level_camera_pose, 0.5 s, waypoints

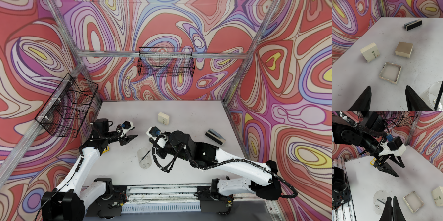R -55 565 299, -79 38 48, 48 -11 87, 5. L -171 687 415, 79 40 48, 44 19 -88, 50. Camera 911, 2 76 65, 100 -2 0
R486641325421538548548489587005 L457672354579540548544519412050

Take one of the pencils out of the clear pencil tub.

R514675327463590522536492593001 L465676340582551528529505405050
